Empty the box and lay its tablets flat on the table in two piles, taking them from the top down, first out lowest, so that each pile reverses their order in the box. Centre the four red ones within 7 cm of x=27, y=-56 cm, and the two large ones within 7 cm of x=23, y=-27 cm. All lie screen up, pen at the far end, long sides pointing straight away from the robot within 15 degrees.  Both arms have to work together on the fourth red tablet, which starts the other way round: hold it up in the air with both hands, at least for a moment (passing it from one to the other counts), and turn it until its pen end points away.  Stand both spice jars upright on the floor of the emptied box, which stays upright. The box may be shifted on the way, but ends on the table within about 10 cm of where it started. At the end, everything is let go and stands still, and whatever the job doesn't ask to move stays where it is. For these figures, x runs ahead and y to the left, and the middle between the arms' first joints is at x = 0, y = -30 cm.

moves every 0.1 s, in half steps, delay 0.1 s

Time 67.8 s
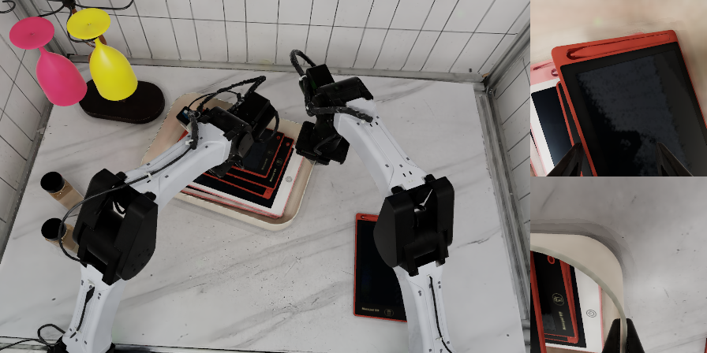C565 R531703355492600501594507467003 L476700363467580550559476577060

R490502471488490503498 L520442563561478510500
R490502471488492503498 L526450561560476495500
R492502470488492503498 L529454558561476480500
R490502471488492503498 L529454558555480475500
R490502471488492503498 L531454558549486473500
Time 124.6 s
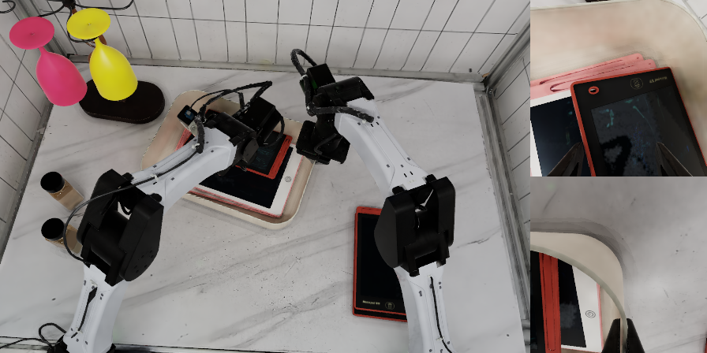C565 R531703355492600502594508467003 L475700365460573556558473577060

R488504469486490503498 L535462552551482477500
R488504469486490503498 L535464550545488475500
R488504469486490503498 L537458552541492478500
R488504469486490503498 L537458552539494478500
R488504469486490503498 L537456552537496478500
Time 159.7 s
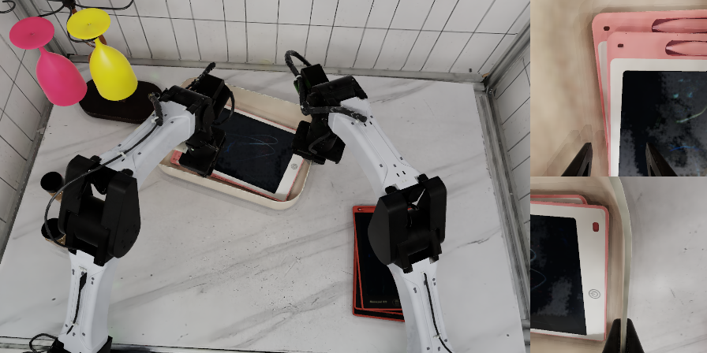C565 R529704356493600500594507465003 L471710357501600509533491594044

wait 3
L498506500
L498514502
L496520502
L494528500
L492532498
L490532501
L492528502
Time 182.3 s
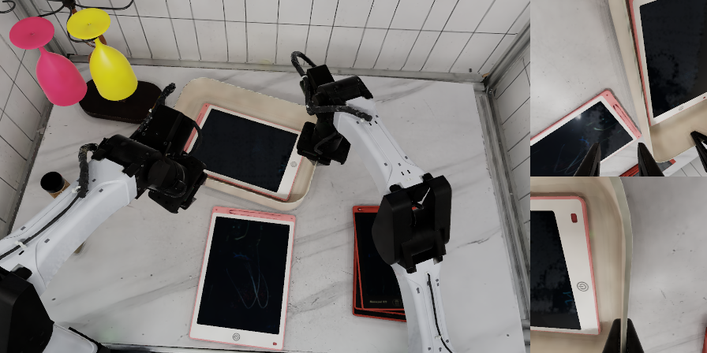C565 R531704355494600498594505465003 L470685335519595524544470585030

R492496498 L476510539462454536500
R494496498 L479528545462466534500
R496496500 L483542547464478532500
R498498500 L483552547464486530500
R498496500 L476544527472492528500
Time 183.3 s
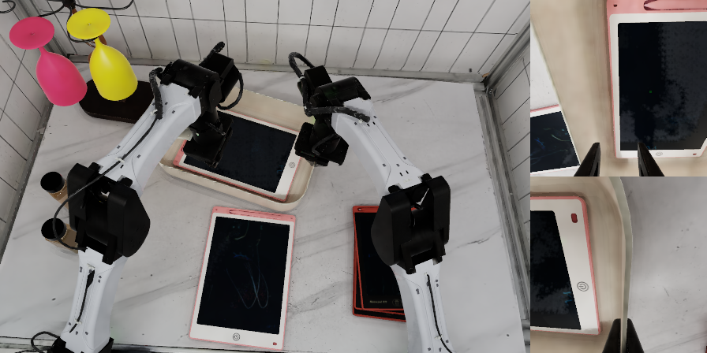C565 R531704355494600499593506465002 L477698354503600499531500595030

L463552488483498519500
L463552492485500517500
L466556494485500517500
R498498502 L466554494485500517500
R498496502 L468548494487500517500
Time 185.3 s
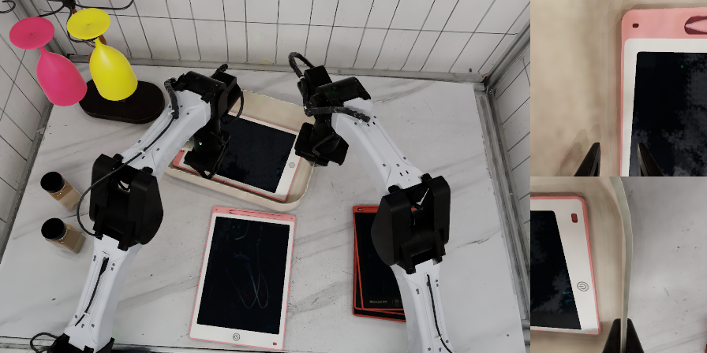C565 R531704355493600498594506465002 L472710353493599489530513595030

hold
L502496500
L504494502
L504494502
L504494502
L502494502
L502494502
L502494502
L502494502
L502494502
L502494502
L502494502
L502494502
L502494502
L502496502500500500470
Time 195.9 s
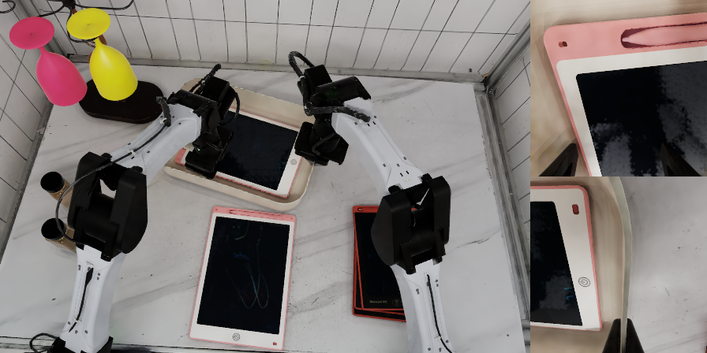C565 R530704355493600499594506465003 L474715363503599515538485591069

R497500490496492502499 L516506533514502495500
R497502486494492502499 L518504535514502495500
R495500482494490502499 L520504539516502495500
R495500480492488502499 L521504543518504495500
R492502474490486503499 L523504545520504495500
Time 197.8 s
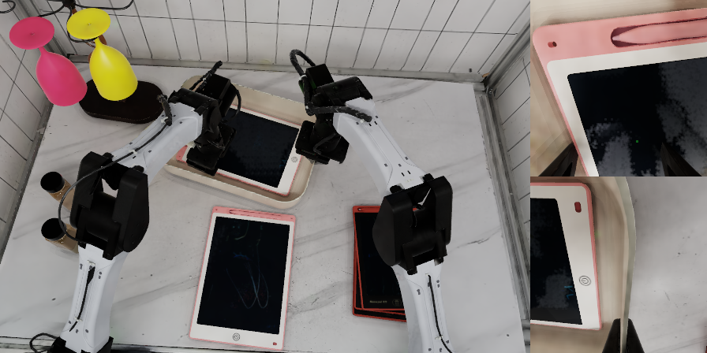C565 R531704356493600501594507467003 L474715364504599516539483590069

R488502465486482503499 L535476582535504488500
R490502465486484503499 L540468594541504486500
R488502465486484503498 L535460588541506488500
R488502463486486503498 L533452584541508490500
R488502463484486503498 L531442582541508490500
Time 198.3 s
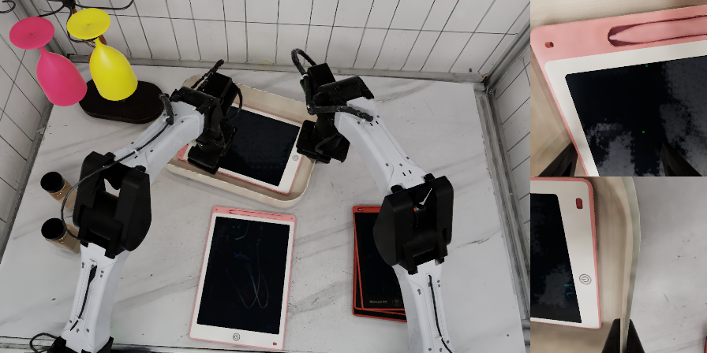C565 R531704356492600501595508469003 L475715365504598517541483590070

R488502463484486501498 L531434580541508490500
R486502463484486501498 L531426580541508490500
R488502463486488501498 L530422576541506490500
R488504463484488501498 L530416574541506490500
R488506461484490501498 L530412574541506490500
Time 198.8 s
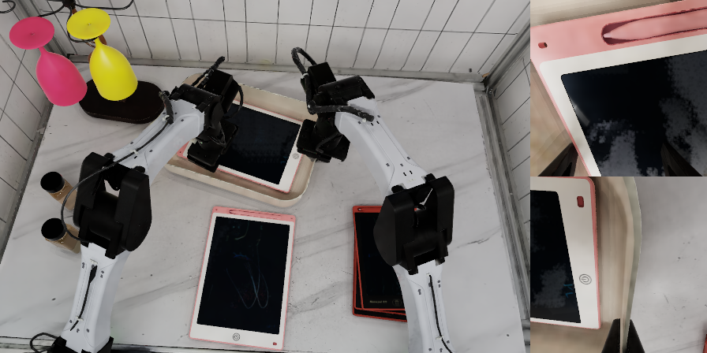C565 R531703357492600502595509470003 L476712366503598517545483588070

R488508461484490501498 L525404579546506493500
R490508461484492501498 L521398583548504495500
R490510461482492501498 L521392585554506501500
R492514458482492499498 L521386587558506505500
R491516456480492497498 L525384585565506508500
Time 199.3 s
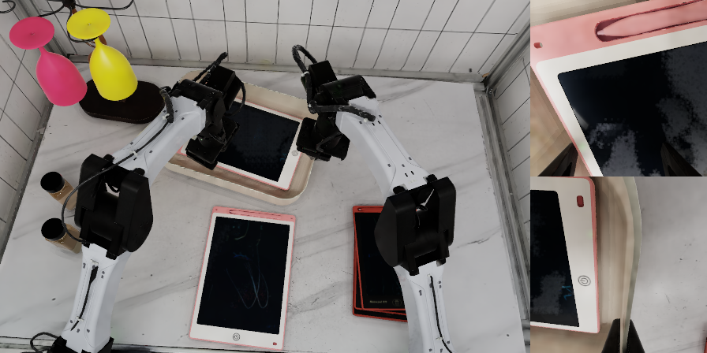C565 R530702357490599504595510471003 L475709366497598520550484585070

R493516456480492497498 L527378585571506512500
R493516456480492497498 L525378585566502504500
R493516456480492497498 L523384585562500494500
R493516456480492497498 L525388585564498496500
R491516456480492497498 L527390579566500502500
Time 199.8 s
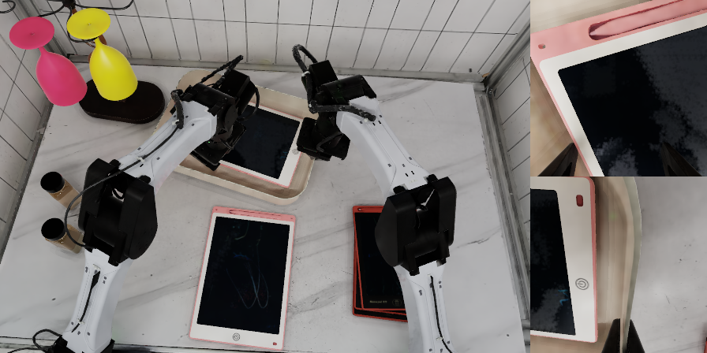C565 R531702357490599504595511471003 L476706365489595528556483581070

R491516454480490497498 L527388579571496508500
R491516452480490497498 L529386576571494510500
R491516454480490497498 L528386574573488510500
R491516454480490497498 L528388570573484508500
R489516453480490497498 L528392568574480504500
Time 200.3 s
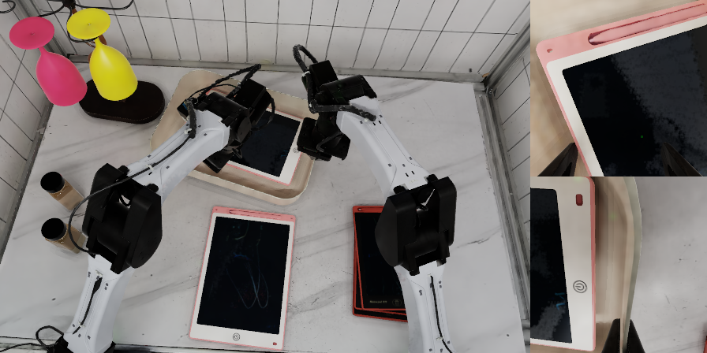C565 R531702357490599503595510471003 L477702365471586542561483577070

R489516455480490497498 L530394566574478500500
R489516455480490497498 L532396566574476492500
R489514457480490499498 L532396566575472484500
R487514457480490499498 L534400566575470476500
R487514457482490499498 L536402564574470470500
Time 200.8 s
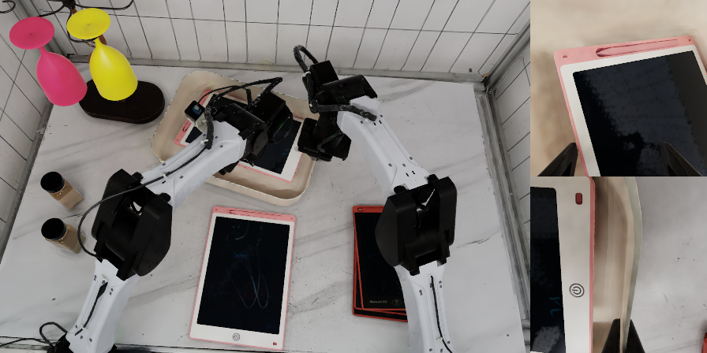C565 R531702357491600503595510471003 L478699366460575552557476579070

R486514459482490499498 L538402562574474462500
R484514459482490499498 L540400560571476452500
R484514461484492499498 L540394562571478446500
R484514463484492499498 L542384562573478442500
R484514465484494499498 L542384562572482438500
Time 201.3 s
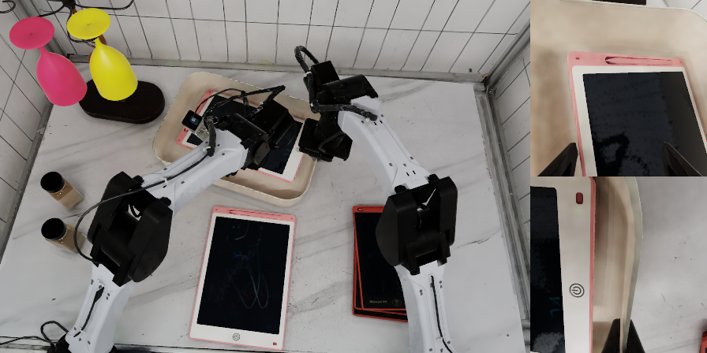C565 R532702357491600502595509470003 L478697365459569560545458579070

R484514465486494499498 L542384560570484436500
R484514473488500499498 L542384560570492434500
R487514479490504499498 L542382560568496432500
R487512483492506498498 L533400552564502434500
R487510487492506498498 L525418549559506438500
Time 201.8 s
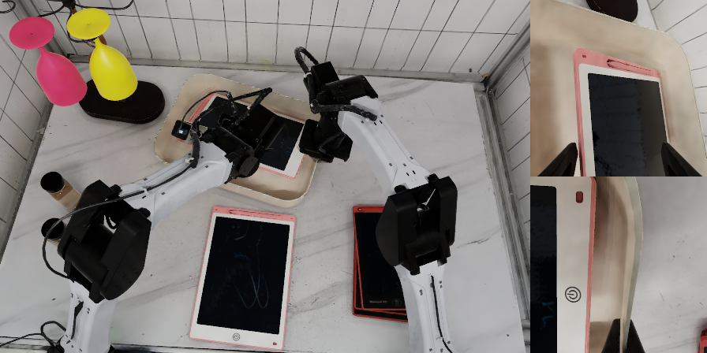C565 R532703355492600500595508471003 L478692366472563573532434569070

R487510489494508498498 L519430543549506451500
R494510504500514498498 L512442533538506464500
R509510523506522496498 L510448525530506472500
R520512533508526496498 L503454516527504476500
R520512533508528494498 L497456512523502481500
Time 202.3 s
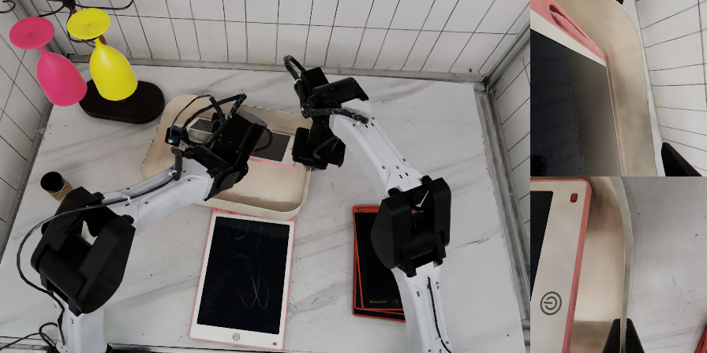C565 R528702350490599494597508477003 L479693368482557580524423560070

R520512535508528494498 L495456512521502483500
R520510535510528493498 L491458513521500485500
R520510535510528493498 L489460513519500485500
R520512535510528493498 L491460513519500485500
R522512535510528493498 L493454514517500487500
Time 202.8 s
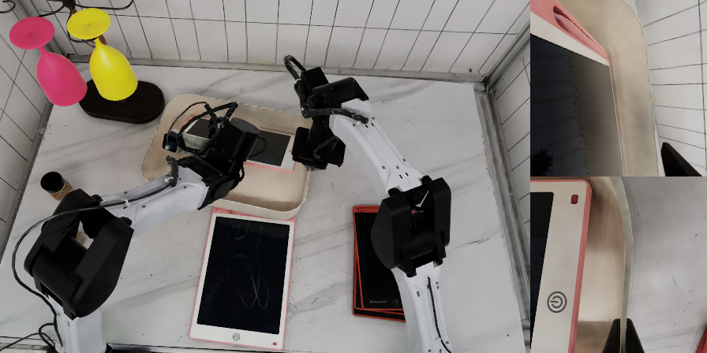C565 R528702351490599495597508476003 L477695368484555582522421557070

R522512533508526494498 L497450514517500487500
R520510529508524494498 L501446514515500487500
R513510521506518494498 L501448512515500487500
R507510518504514496498 L501450510513500489500
R505510512502512496498 L500454508514500491500
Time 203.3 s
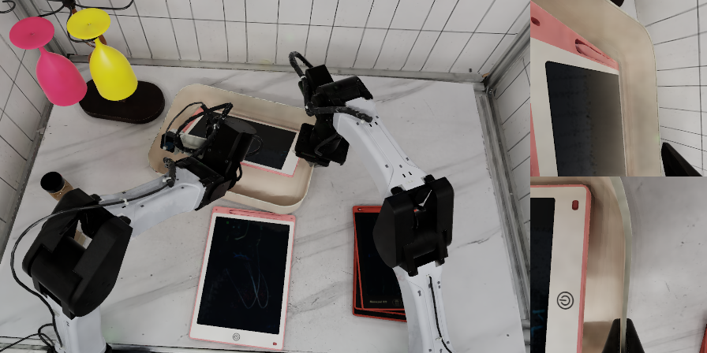C565 R530702353492600498595508469003 L476693369485552584520418554070

R502510508502508498498 L502466504510500493500
R502510504 L502486502
R502508502
R502508498 L500506498
R502508496 L500506498
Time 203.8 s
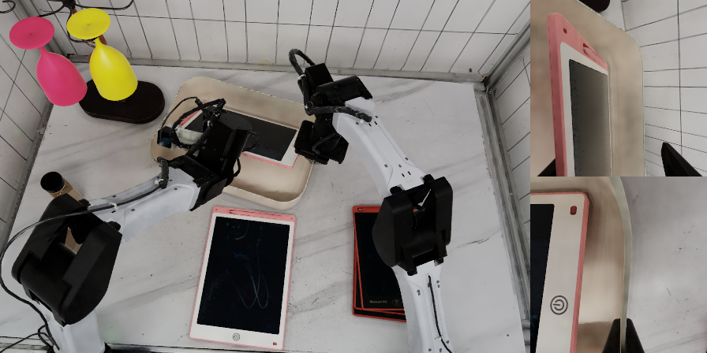C565 R530703355492600501594508466003 L477688370487549586517415550070

R502508496 L500506498
R504506494 L500504500
R504506494
R504506494
R504502494
R502500496
R502500496
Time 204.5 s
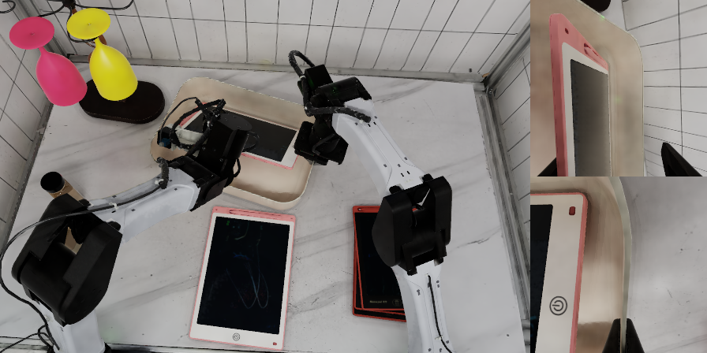C565 R530704355492600500594508465003 L477688370487549586517415551070

R502500496
R502500496
R502500496
hold
L498512494498500500460
L497520488498500500460
L495530482498500500460
L495532480500500500469
L495526484504500498479
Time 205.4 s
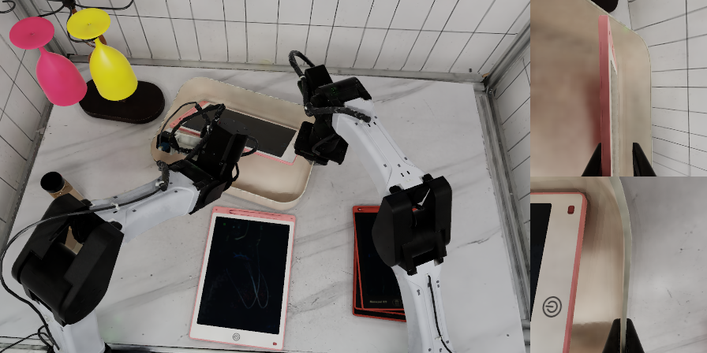C565 R530704355492600500594507465003 L475693368486551585518417553005

L495520486
L495518486
L497514488
L495486486506500496496
L493458480516500493496
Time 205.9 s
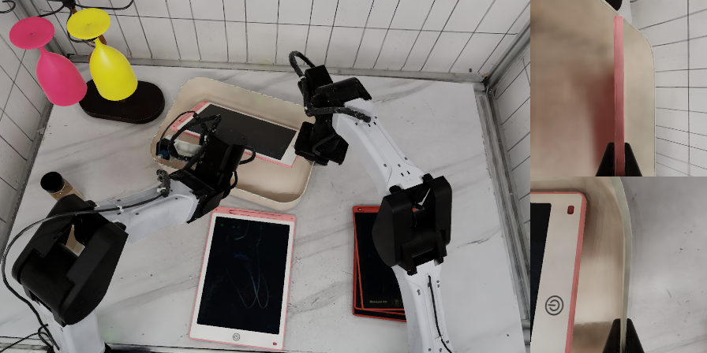C565 R530704355492600500594507465003 L475694367487548587517415549005

L478442463525500490496
L467426454535500488496
L467414456541498484496
L469402458547502479496
L471396458549504475496
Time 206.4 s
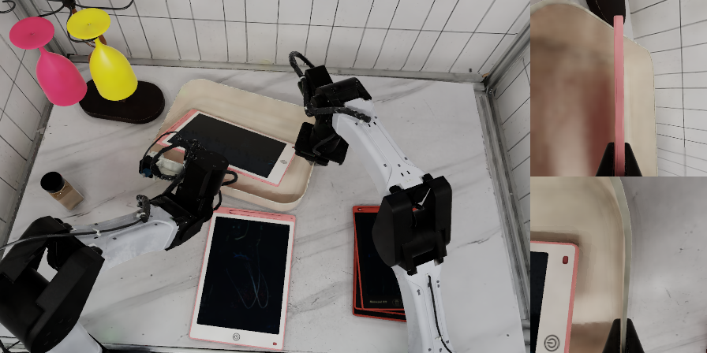C565 R530704355492600500594507467003 L466691354489539591518410540005

L471396452547508473495
L486408473539508476495
L490416469533516476495
L487424457529522478495
L476432437527528480495
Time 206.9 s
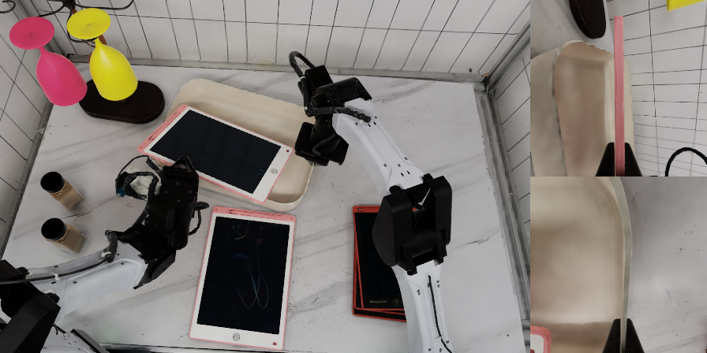C565 R530704355492600500594507467003 L460684344498528596514405528005

L487438457523522483495
R510494505 L501438456523532483495
R523488511 L509444445521542483495
R521488511 L509454451517536485495
R533490516 L528460458513542487495
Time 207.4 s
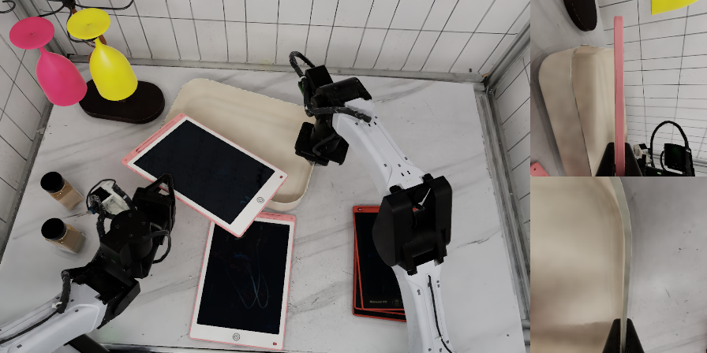C565 R532703355492600500593507465003 L455677331517520597512402518005

R543494522 L546472463507548490495
R551498523 L551486455504556494495
R556502525 L553486449504560494495
R543510522 L557482449506562494495
R531518516498494500499 L559482444506564492495
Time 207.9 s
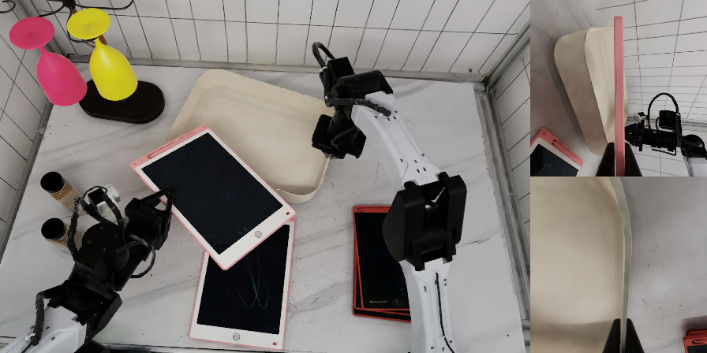C565 R542702360492600501593508463003 L460678324544521587516403516005

R517520509496492500499 L561482442506564492495
R504516506498492500499 L559482440506566494495
R498510504498492502499 L559480438508566494495
R496506502498494502499 L554478435508566494495
R496506502 L556476435508566492495
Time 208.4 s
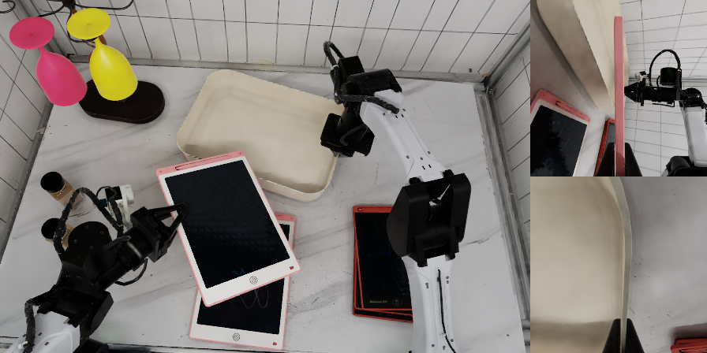C565 R544704360493600500593507464003 L466679317568523569520403512005

R496506502 L554476433508566492495
R498508500 L555486441506566498495
R498506498 L555496447506564502495
R498504498 L552516467509554512495
L547534481511544517495
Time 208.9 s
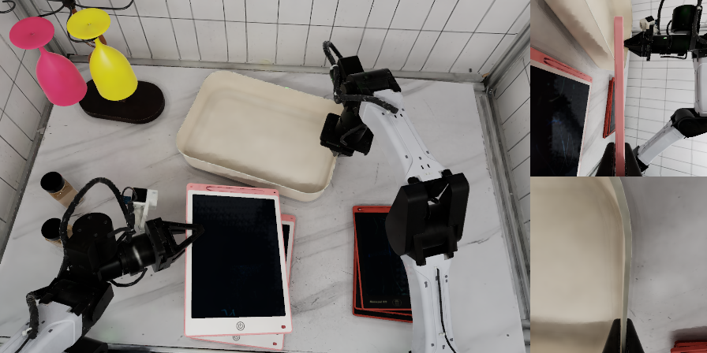C565 R544704361492600500594507466003 L475685308587528541528404508005

L541538490511536519496
L532534498511528511495
L524522505512520505495
L519516509512514501496
L519502511514512497495
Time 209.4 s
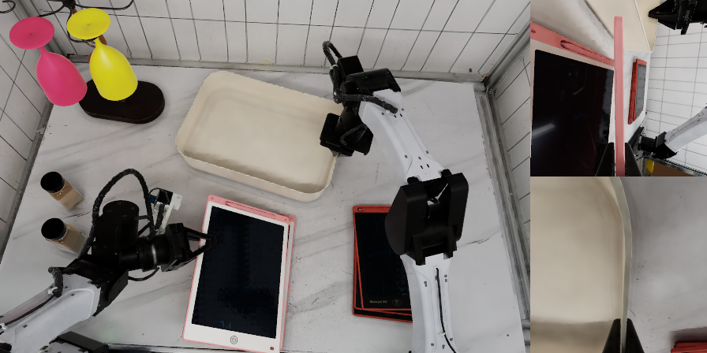C565 R544704361492600500594507466003 L478697308587539530540408505005

L519488511516510493495
L517490511512508493495
L515492509508506494495
L512498507506506494495
L512500505504506494495
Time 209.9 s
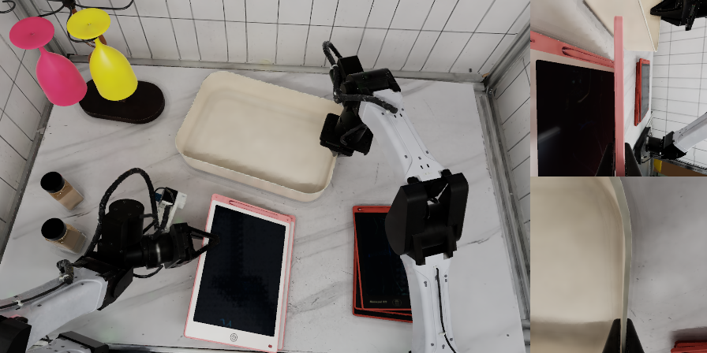C565 R544704361492600500594507466003 L479698310588537530540408499005

L510504503502504494495
L510508501500504494495
L508506500498504494495
L508504496498504496495
L506502492496504496495
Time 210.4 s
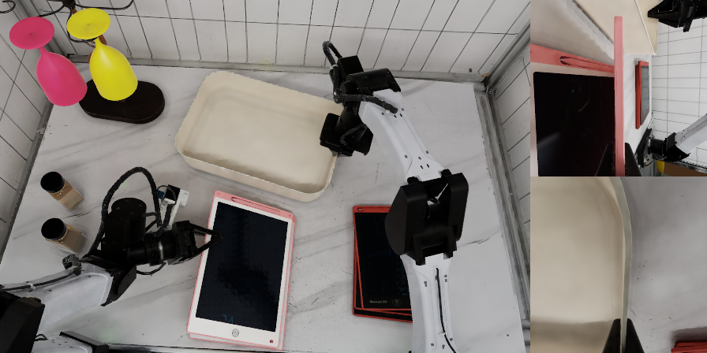C565 R544704361492600500594507466003 L479699311588536531539408496005

L506502492496504496496
L506502492496504496495
L506502492496504496495
L504502492496504496495
L503500490494504496495
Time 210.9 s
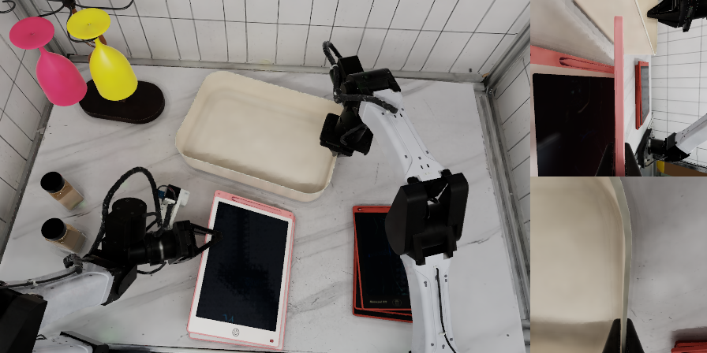C565 R544704361492600500594507466003 L480699311589535530538408496005

L503500490496502498495
L502500492
L502500492
L502500494
L502500494
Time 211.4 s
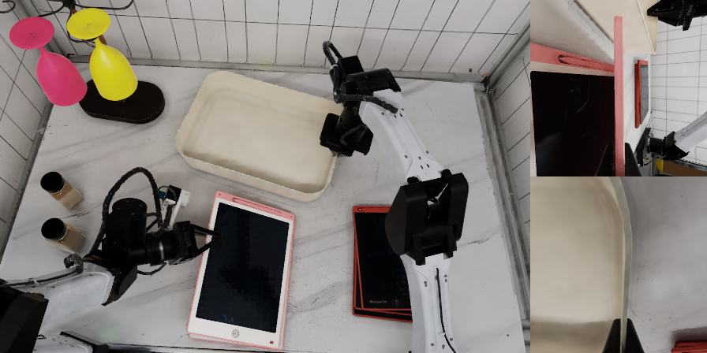C565 R544704361492600500594507466003 L480699311589535530538407497005

L502500496
L502500496
hold
hold
hold
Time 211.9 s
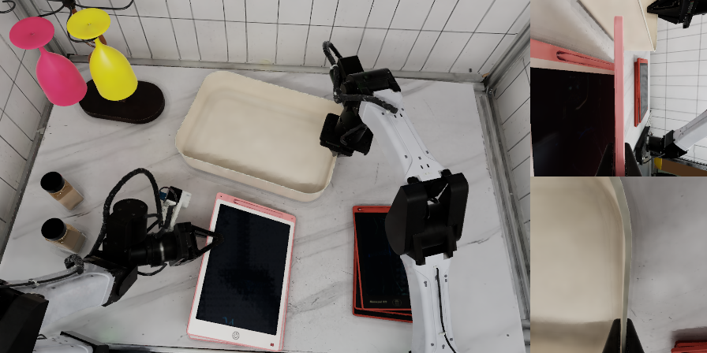C565 R544704361492600500594507466003 L480699310589535529537407497005

hold
hold
R502500498500500500539 L498512500501500516540
R500500500500500500539 L500524498504500530540
R504482492508502494524 L500532502509498544540
R509462485515502489500 L497532512515498551540
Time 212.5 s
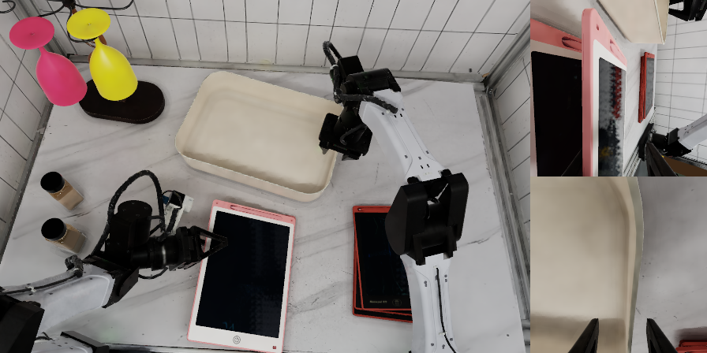C565 R542706359489599497594509466040 L482702307585546525548412499060

R511442479521502487500 L475530521517496545534
R505408488533502486500 L453528527516494539515
R523398489543508489500 L438518528514494527500
R547408477546514491500 L432506532513496519500
R557430479540516492500 L444496531515498513500
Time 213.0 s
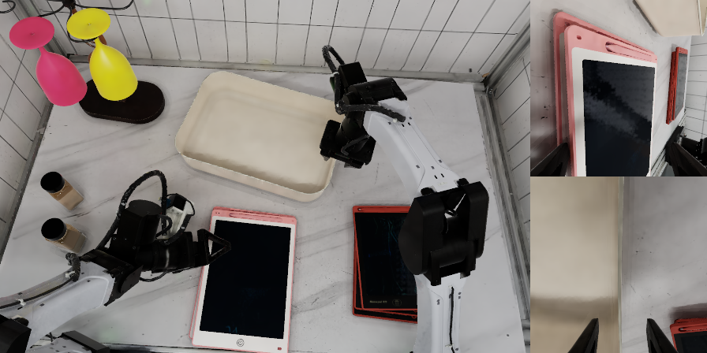C565 R543697350491599505593511465040 L475706308576559528562421499084

R563438488540518494500 L453470523513496517500
R572446492542522496500 L457450515511494523500
R577450481540524498500 L453434517512488529500
R579444477540524498500 L439442516508482534500
R575438482544524499500 L426462506500478540500
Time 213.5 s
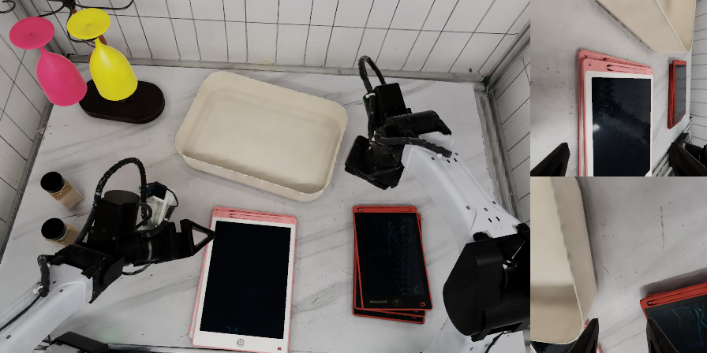C565 R555690340490597520588518457040 L468694311570561536567426495084

R573442482542522498500 L420476503496476540500
R552456493532516496500 L408482499498476542500
R531466510524510495500 L398486498501476544500
R517478519518506493500 L400492496500478542500
R513486513514504493500 L399492494502480542500
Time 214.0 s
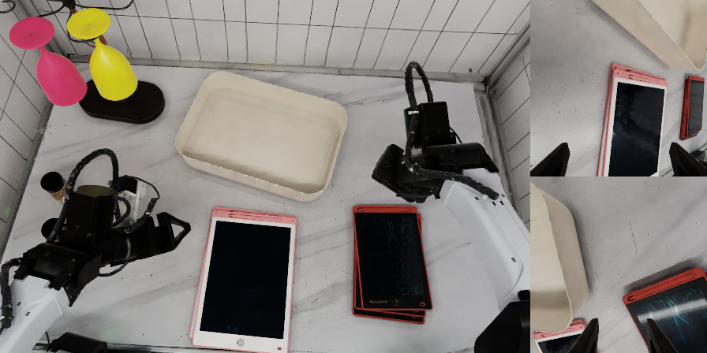C565 R563684337490594534584526452040 L455688310552573545579440507084

R513488509512504493500 L395490494503480544500
R513488509512504493500 L400488496502480542500
R512486507510504493500 L398486496504480542500
R512484505510504493500 L393490494502480542500
R508490504506502496500 L399492494502482540500
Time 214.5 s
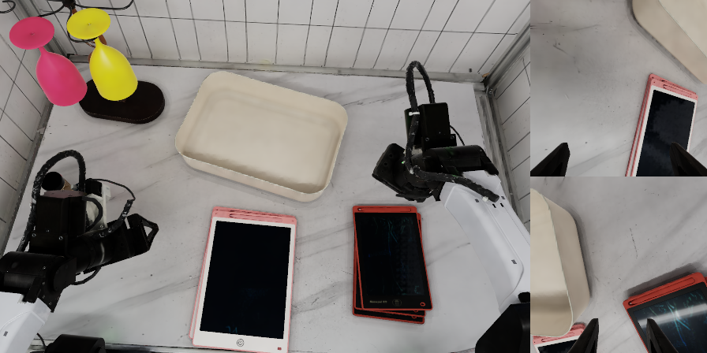C565 R564683338492592538584526452040 L439686308531580551587455519084

R504496502 L397492494502484542500
L395494494503484544500
L400492496502484542500
L397494494504484542500
L397498494502484542500
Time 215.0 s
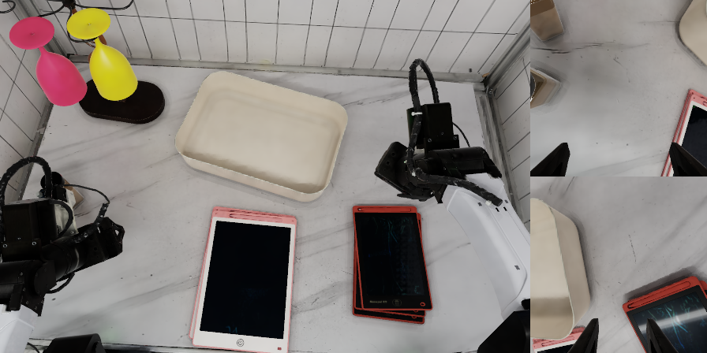C565 R565682338494592539584526452040 L423686306510583554591470530084

L401500494502484540500
L428506494498490532500
L436506498500492530500
L440502501502494528500
L438500502502492528500
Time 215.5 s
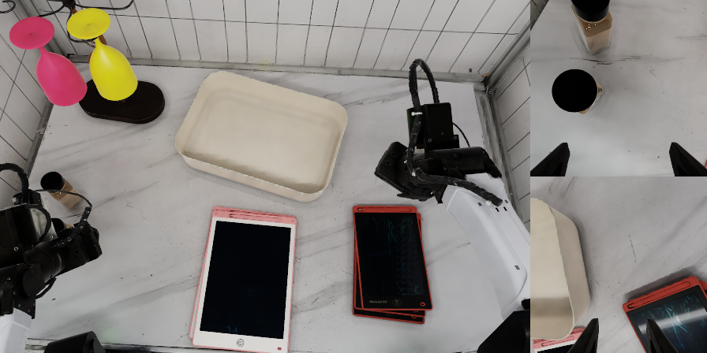C565 R565682338494592539584526452040 L411687304493583555591482538084

L442498501502492526500
L448498503501494524500
L452498501501494522500
L456498503499494520500
L456496503499494520500
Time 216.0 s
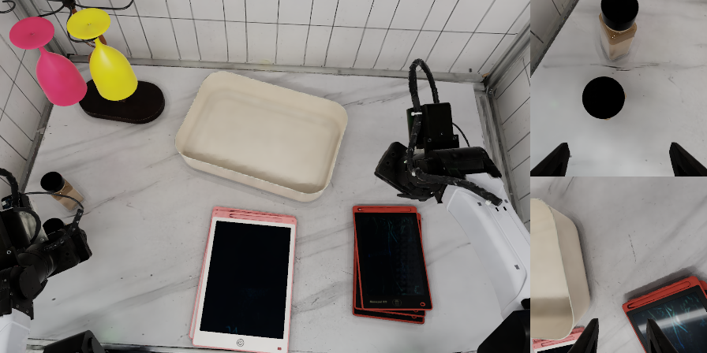C565 R565683338494592539584526452040 L406687303487582555591487540084

L456498503499494520500
L460498500499494518500
L466500500499496516500
L472498502499498514500
L474498502499498514500
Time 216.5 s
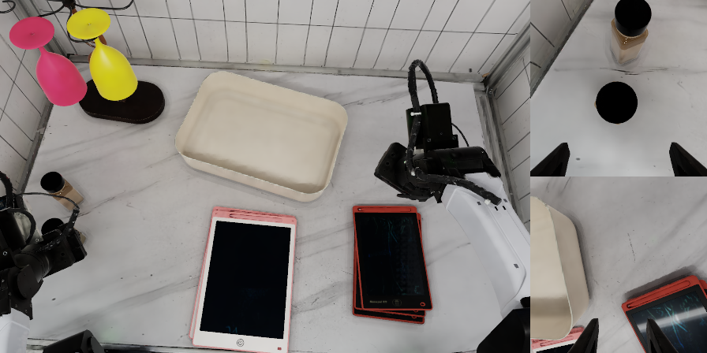C565 R565683338494592538584526452040 L404687303483581556590490542084

L476498503499498514500
L476498501499498512500
L480498501499498510500
L486498501498498508500
L492498500
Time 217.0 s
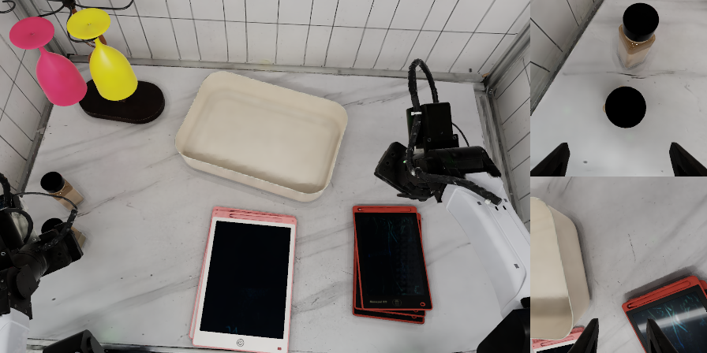C565 R565683338494592539584526452040 L401686304478580556590495543084

hold
hold
hold
hold
L509522512500504498500
L515544523500510498500
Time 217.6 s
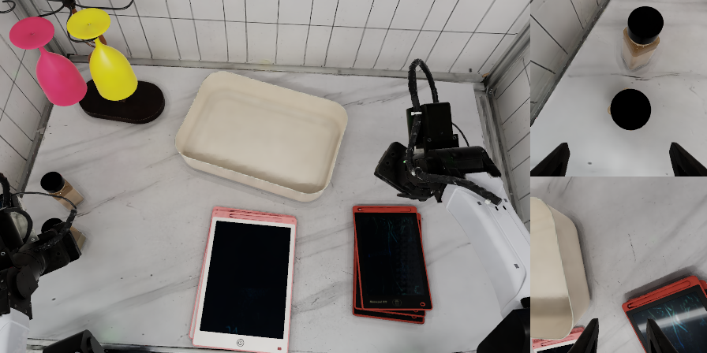C565 R565683338494592539584526452040 L401688304478580555591496542084

L510560531500508498500
L500552534
L490534539508502502500
L492514533510502501500
L492508529510502503500
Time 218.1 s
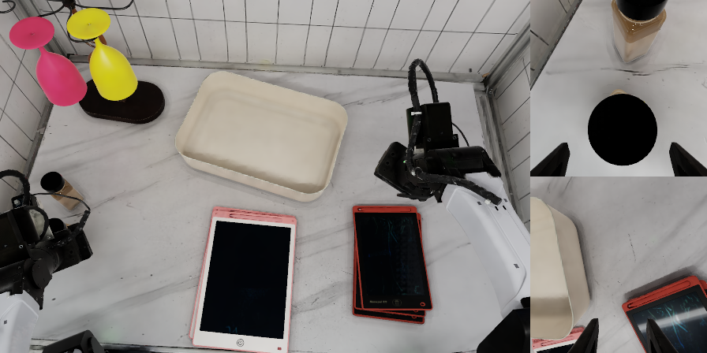C565 R565683338494592539584526452040 L401699308480583553592496540084

L493508524508502502500
L495516520
L497516516
L499514516
L499512516
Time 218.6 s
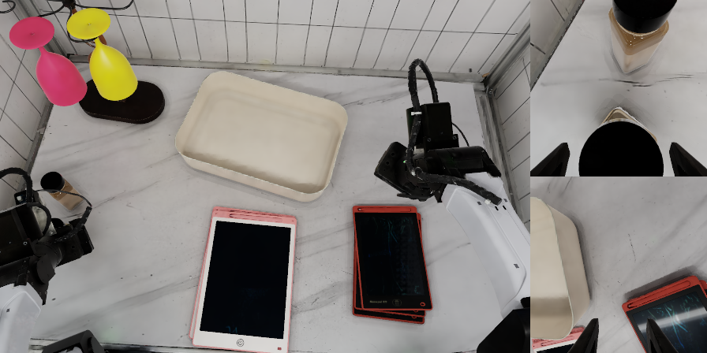C565 R565683338494592539584526452040 L400701311480581555592496539084

L499514514
L499512512
L500508508
L502504506
L502502504
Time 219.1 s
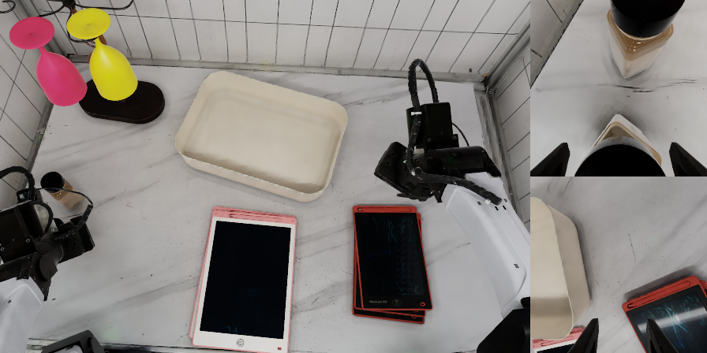C565 R565683338494592539584526452040 L399703313479580556592496539084

L504504502
L504504500
L504504498
L504504498
L502504498
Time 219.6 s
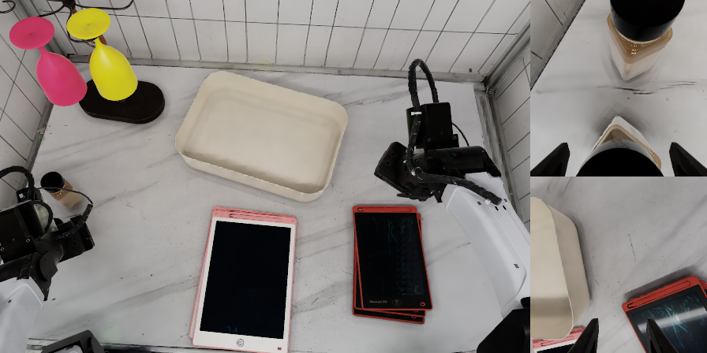C565 R565683338494592539584526452040 L399703313480580556592496539084

hold
hold
hold
hold
L500500500500498500460
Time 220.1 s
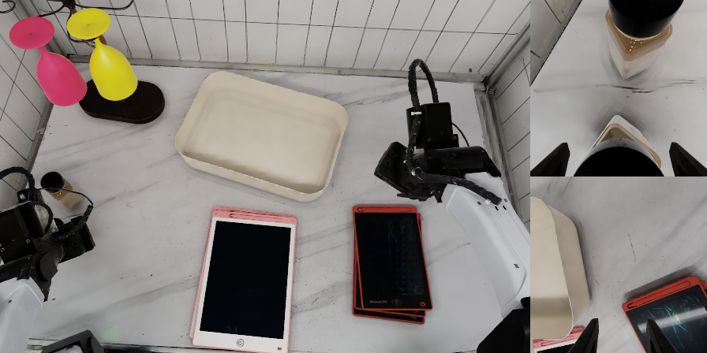C565 R565683338494592539584526452040 L399703313480581556592496539075

L500500500500498500460
L500500500500498500460
L500500500500500500460
L500500500500500500460
L500500500500500500460
